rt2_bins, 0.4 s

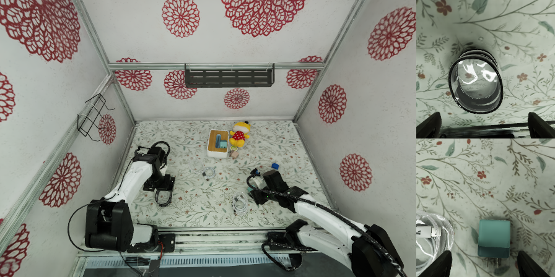R 209 -179 56, 45 31 -84, 53 -85 -3, 65. L 209 273 97, 0 -5 -100, -6 -100 5, 87. Camera -134 62 879, 64 -1 -77, -2 -100 0

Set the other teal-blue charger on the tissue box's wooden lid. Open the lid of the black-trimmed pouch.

0 128 128 128 128 128 127 75 128 128 127 128 128 128 14
